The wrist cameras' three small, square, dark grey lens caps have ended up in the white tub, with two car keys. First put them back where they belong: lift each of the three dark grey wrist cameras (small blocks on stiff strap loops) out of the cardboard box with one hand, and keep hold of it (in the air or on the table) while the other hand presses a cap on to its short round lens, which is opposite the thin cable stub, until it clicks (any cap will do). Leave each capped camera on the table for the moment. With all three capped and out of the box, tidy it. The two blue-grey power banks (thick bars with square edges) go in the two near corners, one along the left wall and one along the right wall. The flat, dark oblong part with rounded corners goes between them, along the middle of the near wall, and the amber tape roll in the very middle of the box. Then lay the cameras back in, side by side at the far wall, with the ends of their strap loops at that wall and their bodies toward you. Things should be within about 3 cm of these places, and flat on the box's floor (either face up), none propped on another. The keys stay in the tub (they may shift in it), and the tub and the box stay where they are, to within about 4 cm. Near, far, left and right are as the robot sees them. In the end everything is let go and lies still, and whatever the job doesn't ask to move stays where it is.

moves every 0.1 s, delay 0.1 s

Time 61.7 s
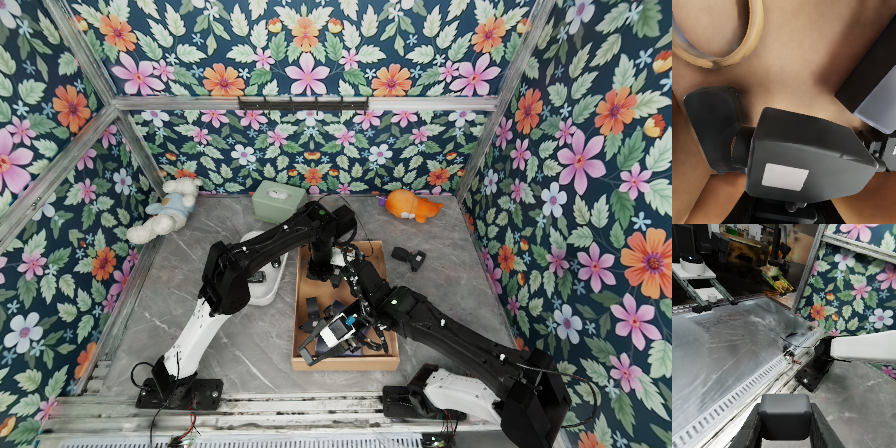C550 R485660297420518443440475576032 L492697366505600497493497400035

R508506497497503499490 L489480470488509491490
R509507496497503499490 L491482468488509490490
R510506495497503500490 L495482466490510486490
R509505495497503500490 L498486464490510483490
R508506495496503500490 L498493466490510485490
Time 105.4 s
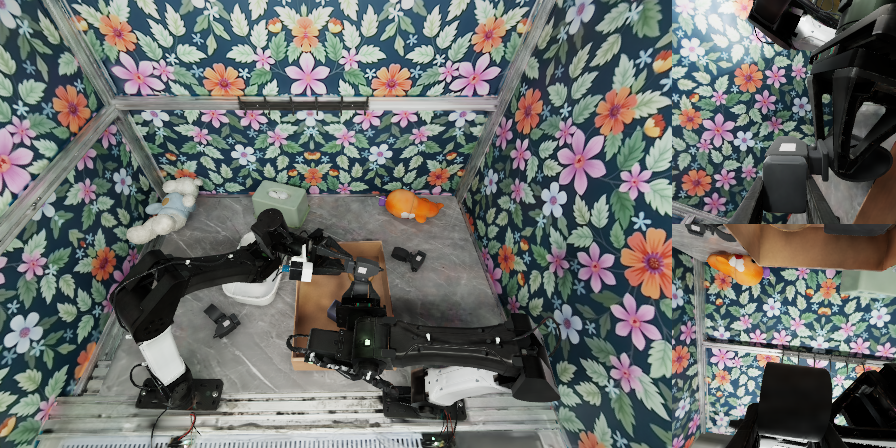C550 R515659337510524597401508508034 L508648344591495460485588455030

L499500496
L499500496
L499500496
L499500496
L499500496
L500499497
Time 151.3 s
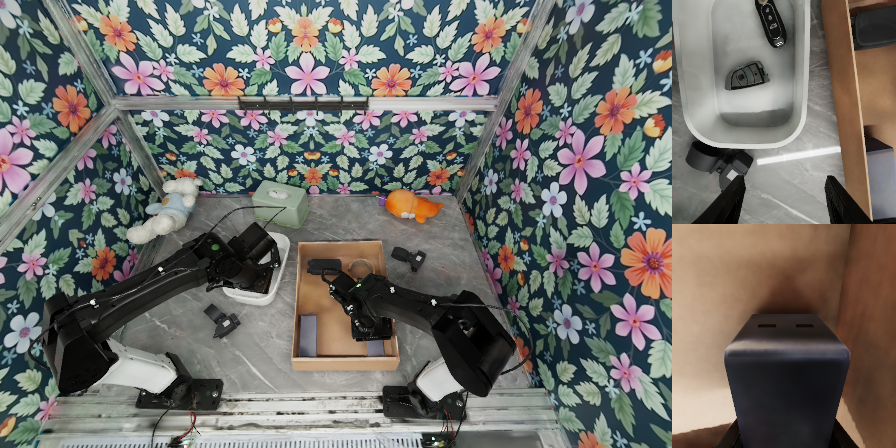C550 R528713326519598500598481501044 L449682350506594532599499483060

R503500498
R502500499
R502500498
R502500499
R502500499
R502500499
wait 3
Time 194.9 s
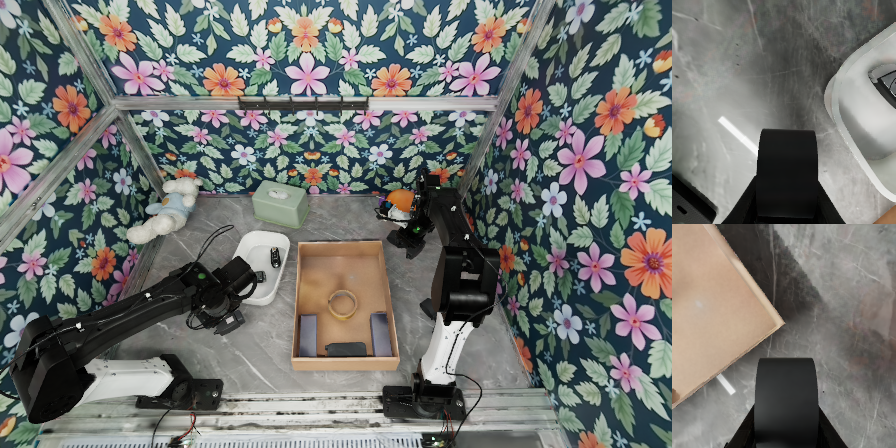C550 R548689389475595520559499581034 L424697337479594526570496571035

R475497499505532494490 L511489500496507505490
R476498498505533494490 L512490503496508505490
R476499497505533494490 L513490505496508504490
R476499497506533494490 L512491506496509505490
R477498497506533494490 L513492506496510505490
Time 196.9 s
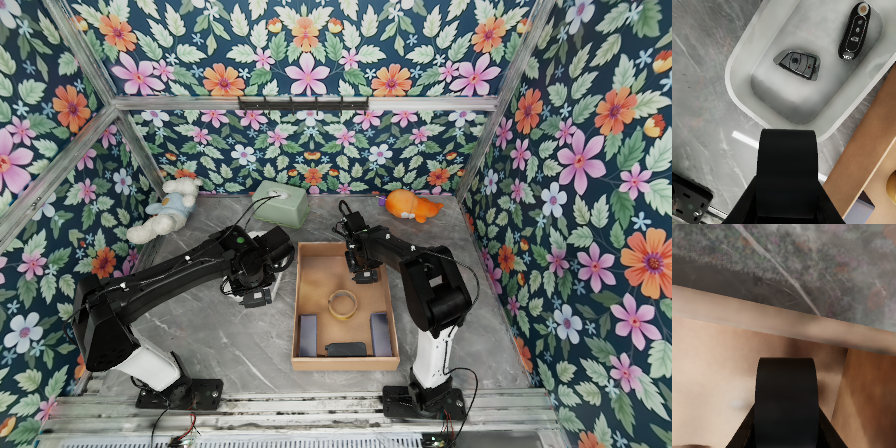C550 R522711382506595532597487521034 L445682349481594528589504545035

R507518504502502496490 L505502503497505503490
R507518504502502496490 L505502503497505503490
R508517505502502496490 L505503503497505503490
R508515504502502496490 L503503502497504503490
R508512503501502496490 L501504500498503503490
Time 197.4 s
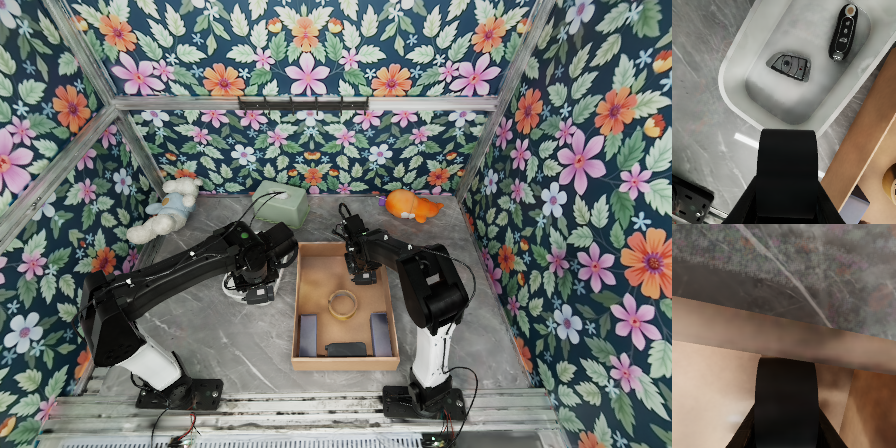C550 R522715383505594532597487521034 L448681351482594528591505541035

R507510503501502496490 L500505499498502503490
R507509502501501496490 L500505499498502502490
R507508502501501496490 L499505500498502502490
R507508503502501496490 L499505500498501502490
R506508502501501496490 L499505500498501502490
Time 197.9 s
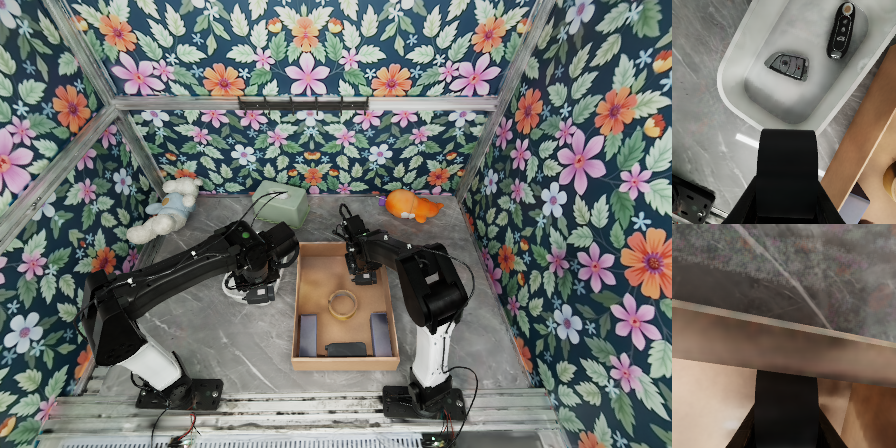C550 R522715383505594533597487521034 L448681350482594528591506540035

R505506501501501497490 L499504500
R503502501 L499502500
R502502501
R502501501
R502501501
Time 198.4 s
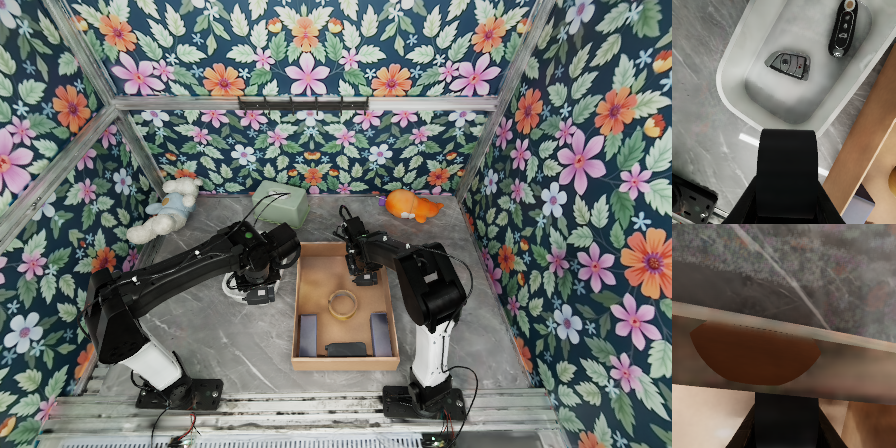C550 R523717384507594533597485520034 L448682351480594527592508539035

R502501501
R502501501
R502501501
R502501501
R502501501
R502501501
R502501501501501498522
R502501501501500498522
R502501501500500499520
R498499498
R497499498
R497499498
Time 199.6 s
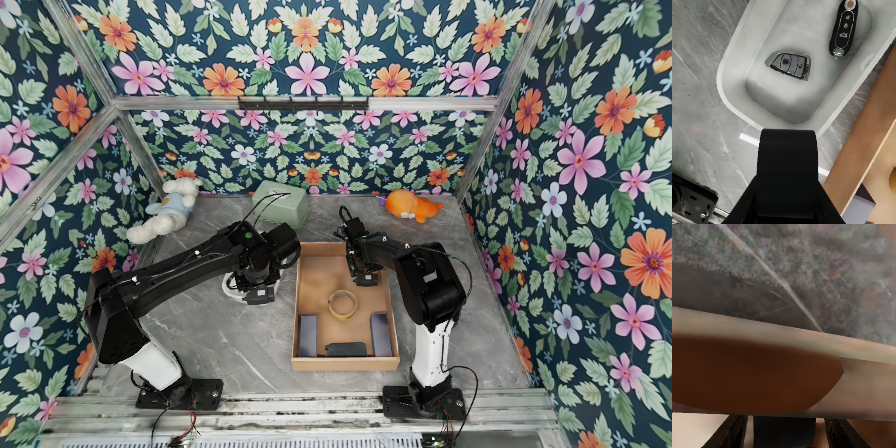C550 R525717384510593535597482519055 L448682350480594527592508539035

R497495498
R496491498
R495481498 L510507508
R494470497 L521513517
R493464498 L527516521
R496453496499499503500 L530515524
R500444493499498504500 L531512526503500497490
R503437490499497505500 L532511527503500497490
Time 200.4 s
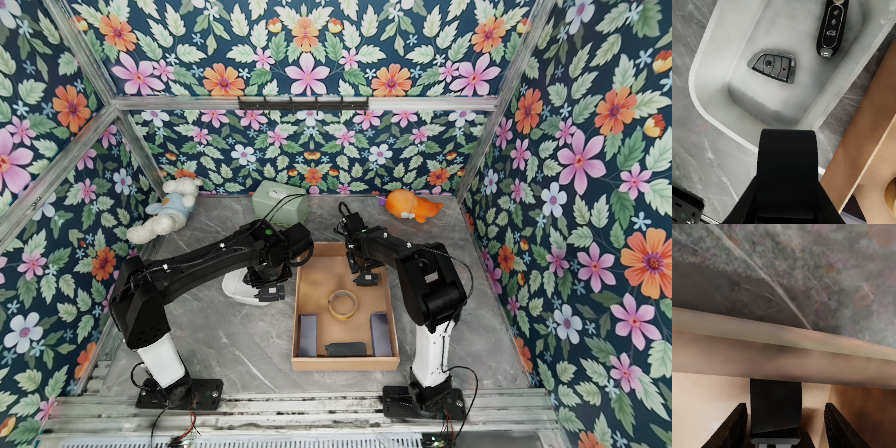C550 R525712384512594533596481519055 L454688356478594524592512538035

R508438484498495505500 L534510528503500497490
R514444478496493506500 L535509529502500498490
R517452473494492506500 L534507528502500498490
R520464469493490506500 L532504527
R522473466494489507500 L529503524
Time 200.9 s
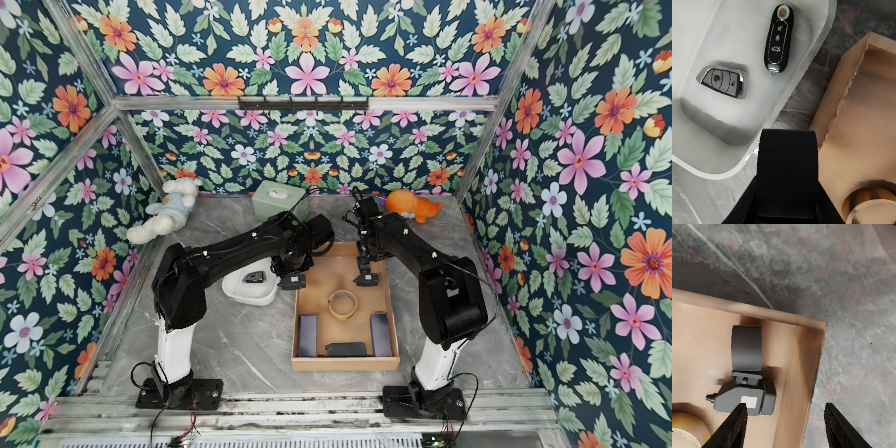C550 R533695381511594532596481522055 L468693367480594526592509539035

R524480463494488508500 L528501523
R525487459492488508500 L526506520
R523490461493487508500 L522511517
R521492462493486508500 L519515515
R521492461493485508500 L515520511
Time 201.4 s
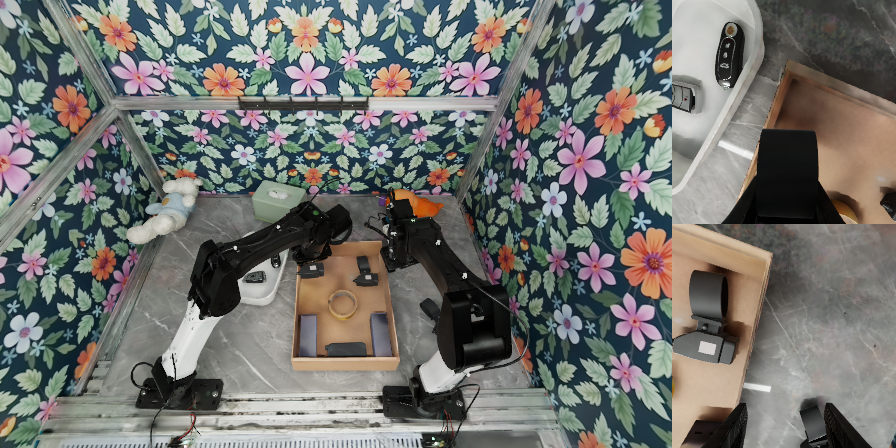C550 R548691370507596527594484530055 L479696377481594527592507539035

R520490462494485509500 L510524507
R520490463495485509500 L506526504
R519491462495485509500 L506525505
R518493463495484510500 L506527506
R516493463495484510500 L505529506
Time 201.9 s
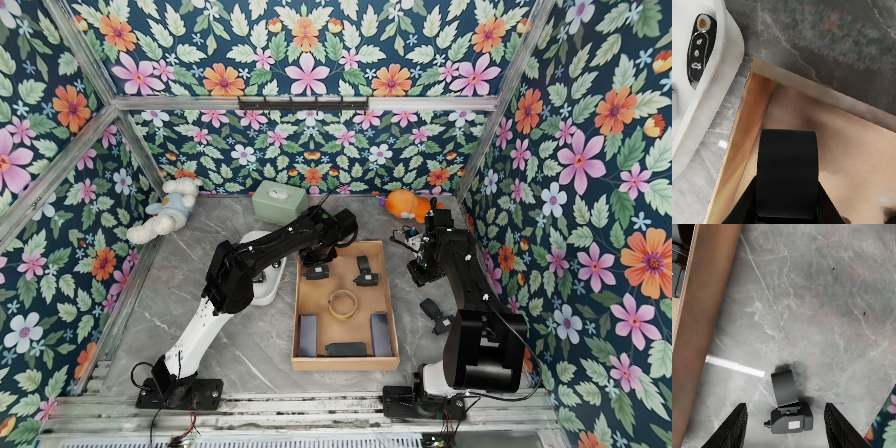C550 R564690359503598521591489539055 L482703380479594526592510539035

R513501465495484510500 L504527506
R510508467496485510500 L502525506
R506512471497486510500 L502522506
R498506481500488509500 L502516505
R491506491502490508500 L501514505
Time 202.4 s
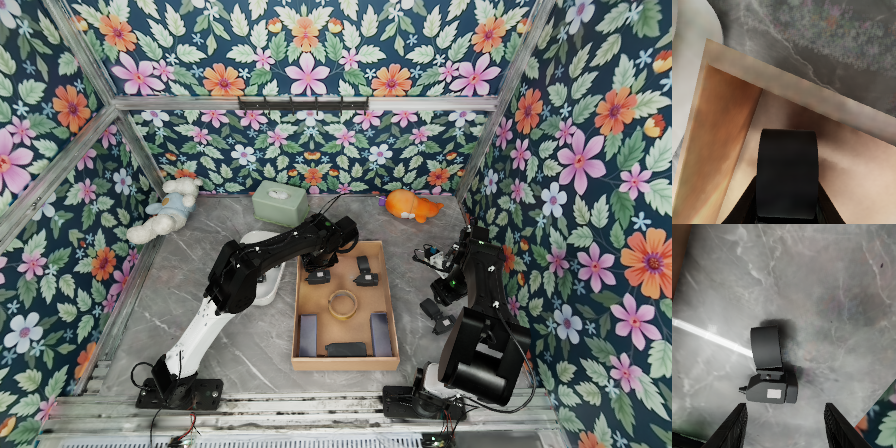C550 R577696347498599512588496548055 L483711381479594526592510538035

R488508497503492508500 L500514505
R488510498503494508500 L498514505
R488509500503495508500 L498513505
R489507501503497508500 L498512505
R488505501503497508500 L497512505
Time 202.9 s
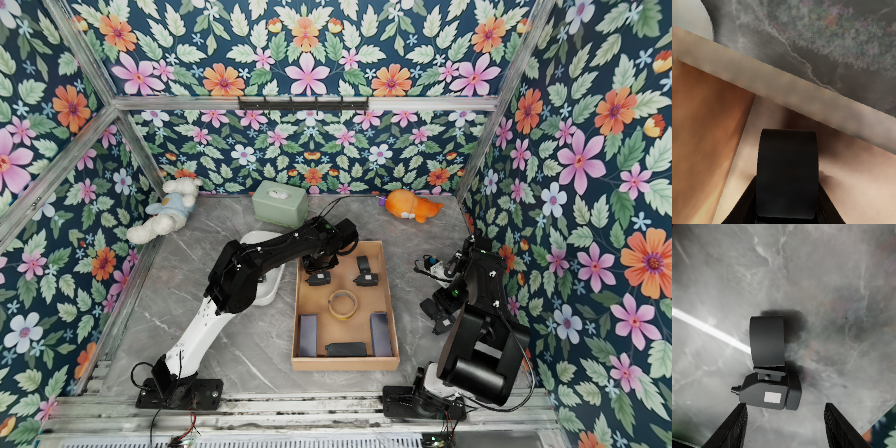C550 R578702345497599511584497554055 L483714381480594526592509538035

R488503501503498508500 L497512504
R488502501503498508500 L496512504
R488503501503498508500 L497511504
R488503500502498508500 L497511504
R487500500502498508500 L496510504
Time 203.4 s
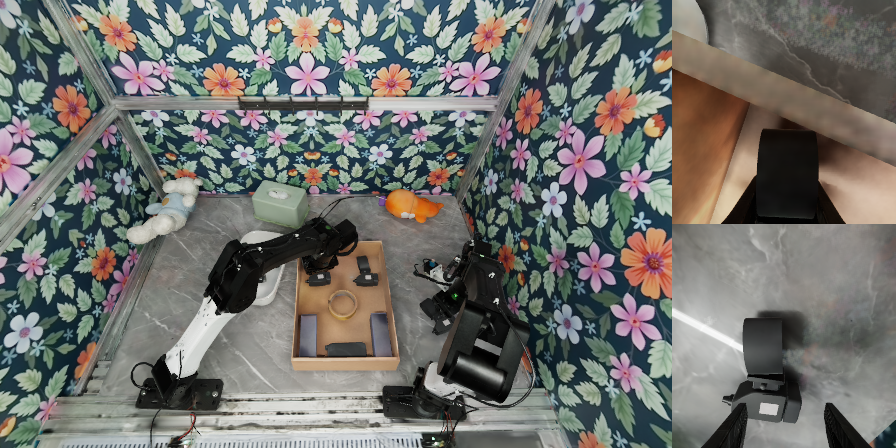C550 R578706345496599511584497555055 L483715381480594526592509538035

R487497500502499508500 L496509503
R487495500502499508500 L496508503
R486494500502499508500 L497507503
R486494499502499508500 L497507503
R486494499502499508500 L498505502
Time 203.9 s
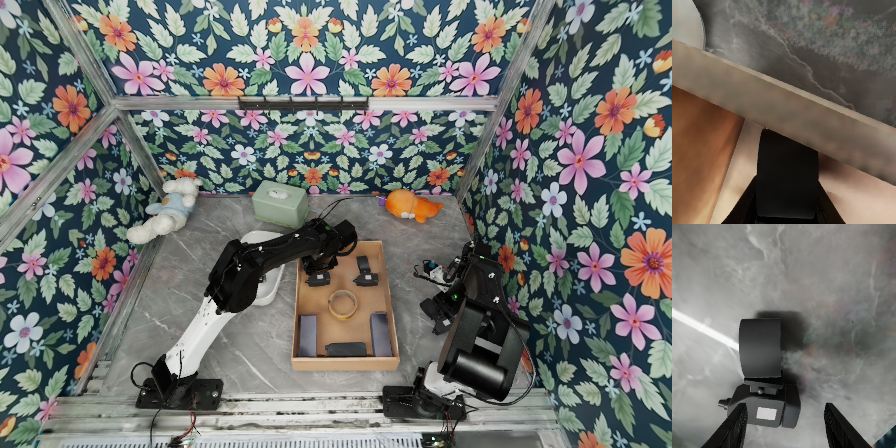C550 R579706345496599512583497555055 L483716382480594526592509538035

R488494500502499507500 L499502501
R490495499501499506500
R493495500501499504500
R496495501
R499496502
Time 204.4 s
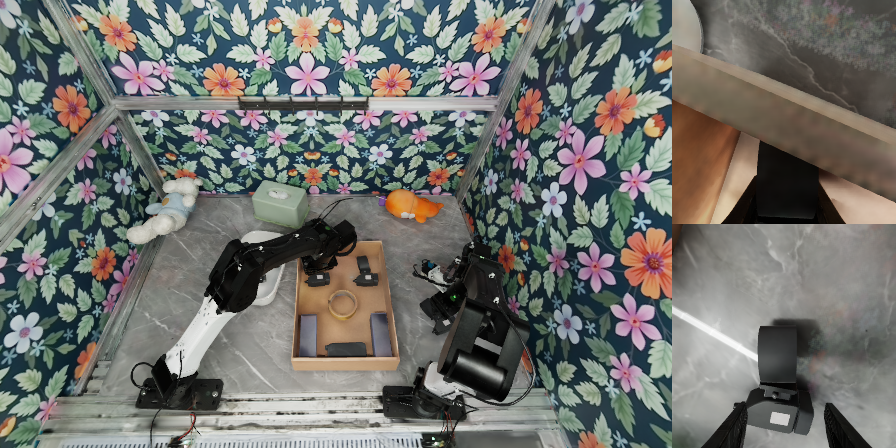C550 R575706345489599512583502556055 L482717382480594526592509538035

R501497502
R502498503
R502498503
R502498502
R502499501
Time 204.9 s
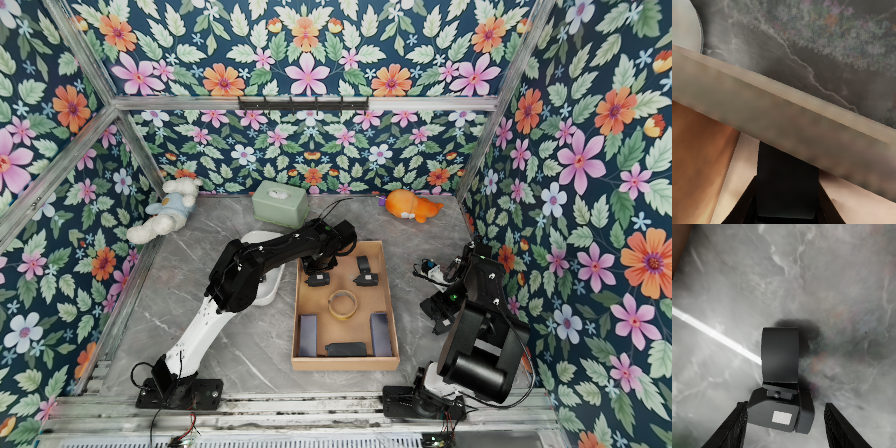C550 R575705345489599513583502556055 L482717382480594526592509538035

hold
hold
R498505499501499498500 L499501500500499500514
R495509498501498497500 L499501500500499500507
R495516499501498497500 L500497500500499500506
R495523498 L500489499
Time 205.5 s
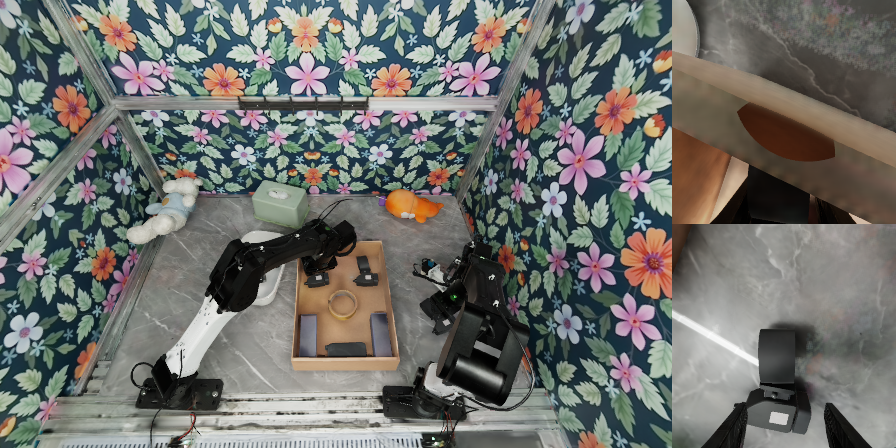C550 R575705345490598515583500556055 L482718382480594526592509538044

R497526499 L502481499
R498525501 L502477499
R498524501 L503474499
R498522501 L502476499
R498520500 L501477498
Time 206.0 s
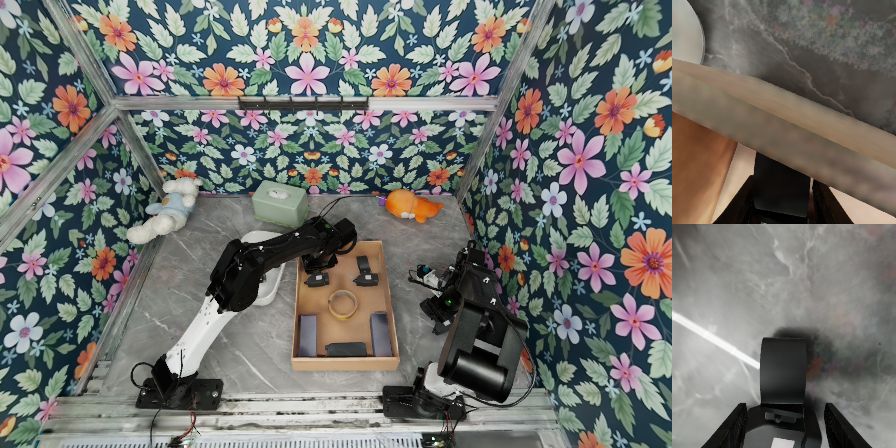C550 R574712345491598515581499558055 L482716383480594526592509539042

R498519499 L501478498
R498519498 L501479497
R498519497 L502478498
R497517497 L501481498
R497513496 L501485497
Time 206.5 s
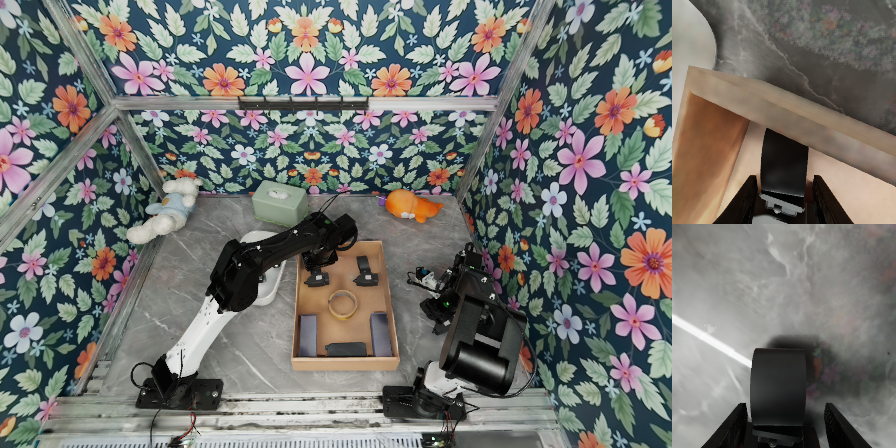C550 R574715346491598516581498558055 L483712383480594526592509539042

R497511496 L500488497
R497510495 L501488498
R497510494497501500500 L502488498
R496510494497501500500 L502488498
R497509494497501500500 L502490498
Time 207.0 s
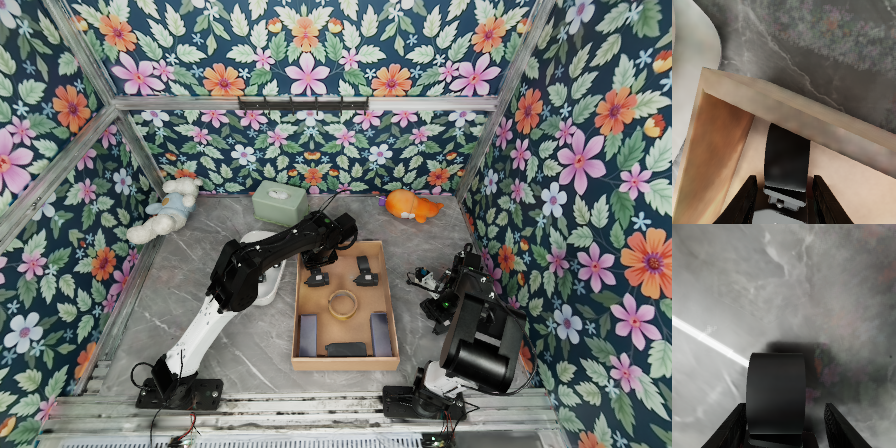C550 R574716347491598516581498558055 L482711383479594525592510539042

R498505497 L502492498
R500502499 L502493498
L502493499
L502494500
L501495501
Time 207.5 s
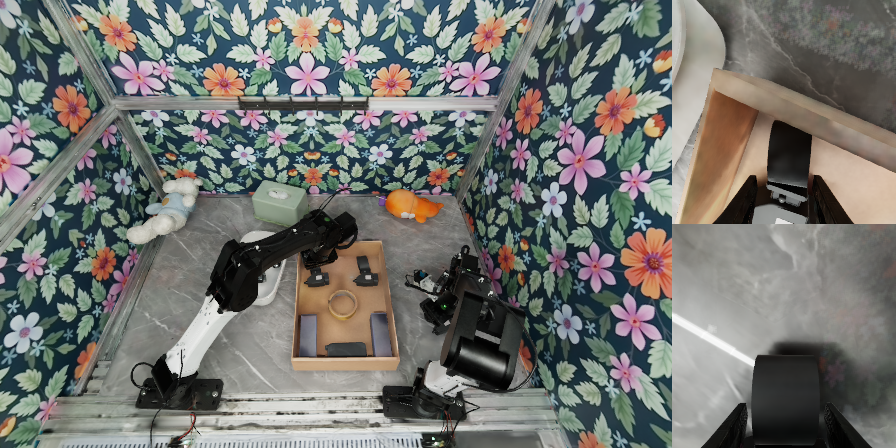C550 R574718345492599514582499557055 L482710383479595525592510539042

L501495501
L501495501
L501495501
L501495501
L501495501
L501496501
L501498500
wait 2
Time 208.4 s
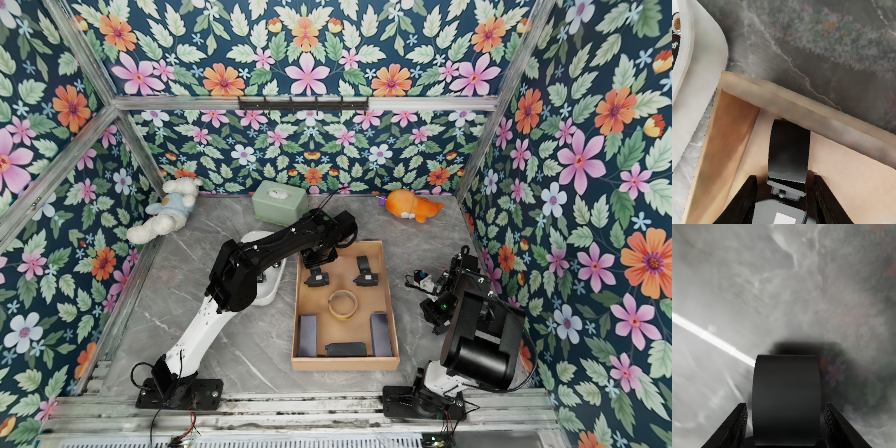C550 R574719345492599514582499557055 L482708383480594526592509539042

hold
R500500501500500500460
R500500500500500500460
R500500501500500500463
R500500500500500500467
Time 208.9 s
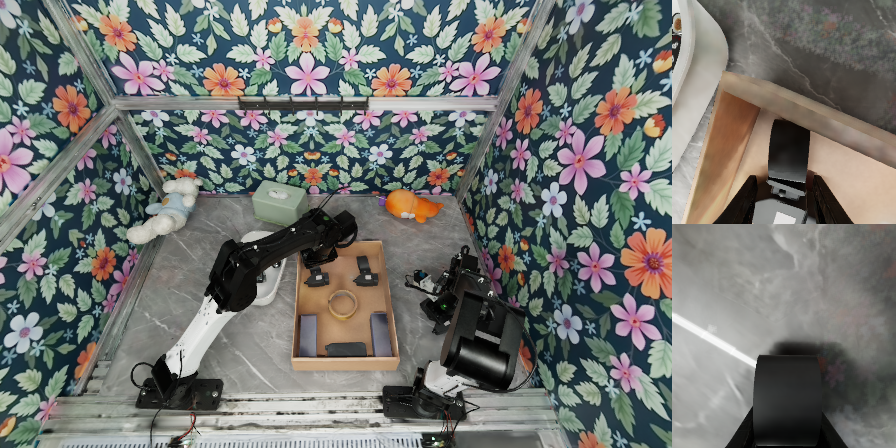C550 R574719345492599514582499557035 L482708383480594526592509539042

R500500500500500500467
R500500500500500500467
R501492500
R501485499
R502467498
R503450499
R504456501
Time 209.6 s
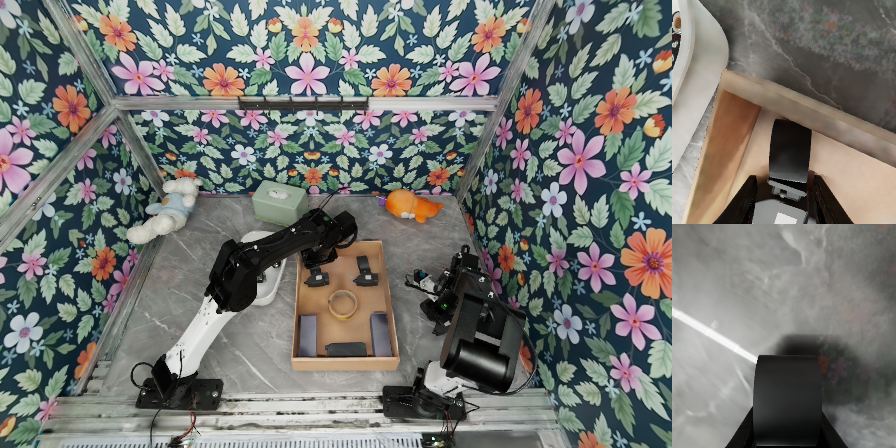C550 R573715344491599512582500557035 L482708383479594526592509539042

R502473498
R499491493
R500496494
R502495498
R503495500
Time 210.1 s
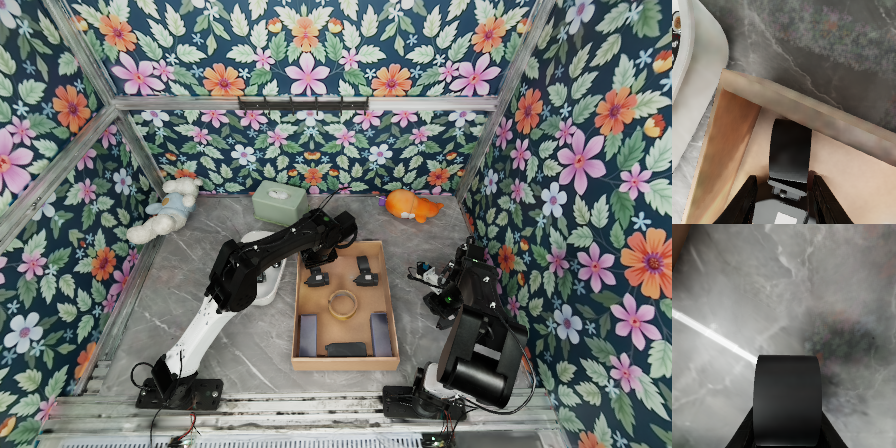C550 R573707344491599513582499558035 L482708383479594526592509539042

R503495501
R503495502
R502496503
R501497502
R500498502
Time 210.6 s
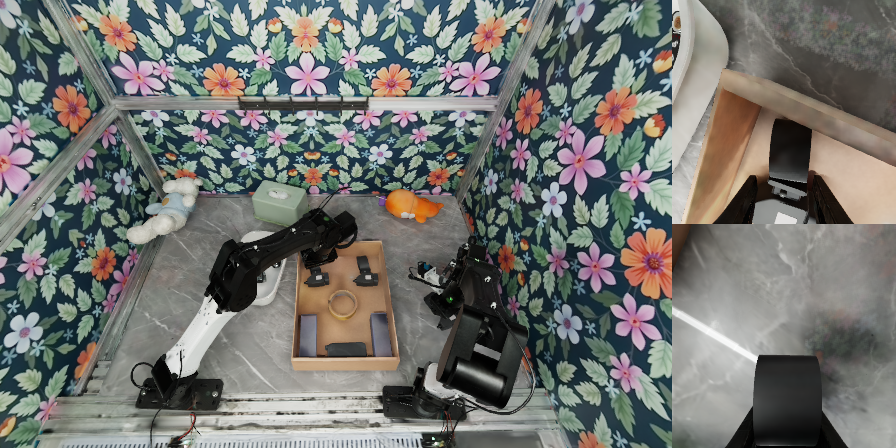C550 R574707344491599513582499558035 L482708383479594526592509539042

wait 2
R495485503501501501490 L499494500500501500500
R491471505 L498488500
R487460506501502501490 L498483500500502499500
R476462507499503502490 L498477501501503499500
R467470505496505503490 L498472501501504498500
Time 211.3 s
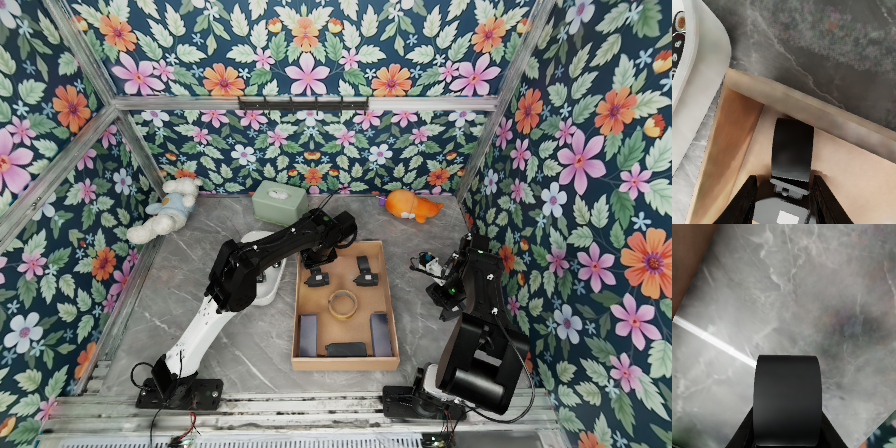C550 R573696348493598518582495558035 L482708382479594525592510539042

R465477505494506504490 L498471501501504498500
R464487507494508503490 L497472501501504499500
R463496511494509503490 L496474501500504499500
R461505513494510502490 L495476500500505500500
R461507516494511502490 L493477500500505500500
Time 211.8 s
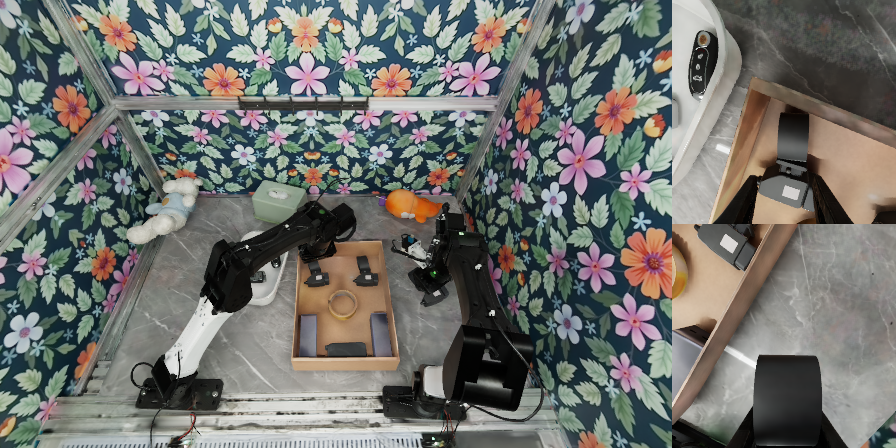C550 R559686352490598518582498557035 L482700382482594528593507537042

R462505519496512501490 L492476499500506499500
R462504522497512501490 L491476500500506499500
R462504523498511501490 L487479500500506499500
R462505525499511501490 L482486499499506499500
R461505525499511500490 L480491499498507500500
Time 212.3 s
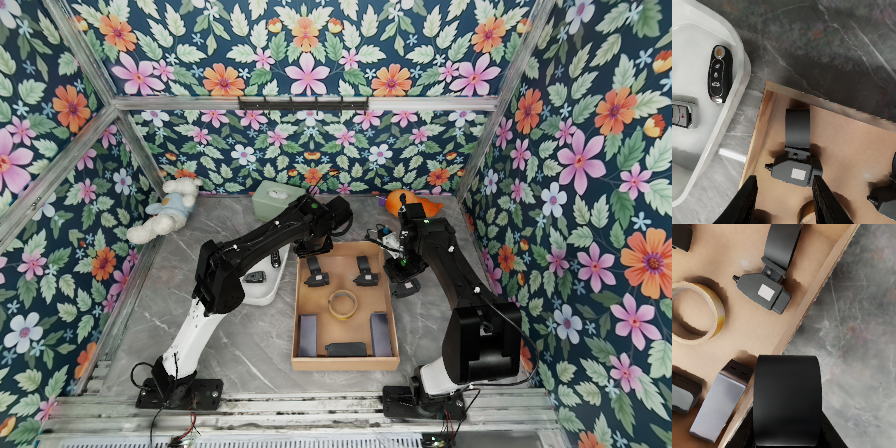C550 R541687359487598512586505552035 L479691381484594530595506531042

R460505526500510500490 L481493501499507498500
R460505526500510500490 L485495502500508497500
R460505525500510500490 L485498501500508496500
R460506525500510501490 L487498502500509495500
R459508525500510501490 L487498503501509495500
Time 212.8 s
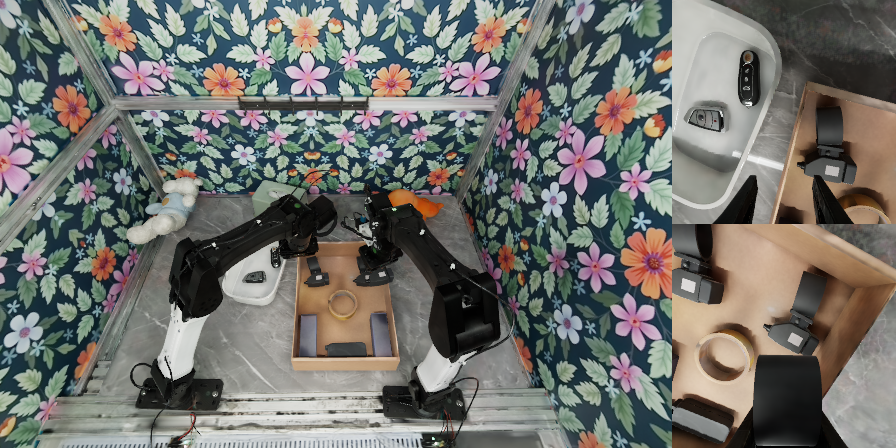C550 R525687367487598512589506546035 L470689378484594529597508525042

R459509524499510500490 L488497504501509495500
R463520523499509500490 L489496503501509495500
R466530520499508500490 L489496503501509495500
R471537516499508499490 L488496503500509495500
R476542515500507499490 L487495503500509495500
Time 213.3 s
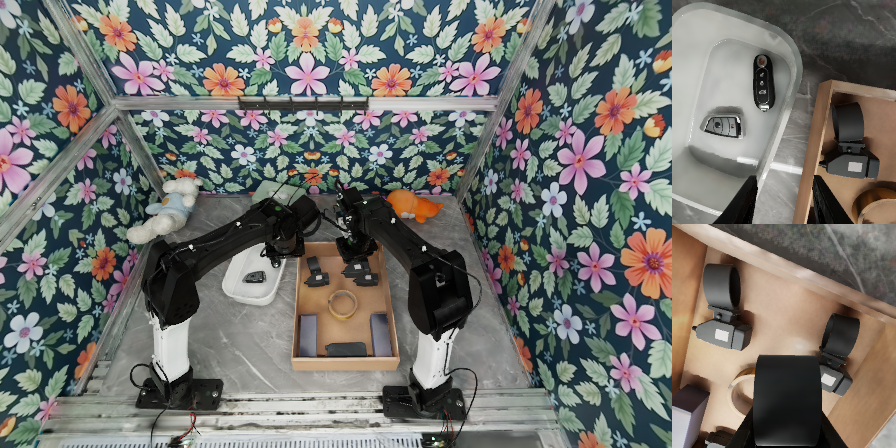C550 R510691374486598511592509539035 L462688377489594531598506517042

R479544515502505500490 L487494503501509495500
R484543514502504500490 L488495502501509496500
R490544510501504499490 L489494501501510496500
R492541508501503499490 L490494502500509496500
R493537505 L491495502500509496500
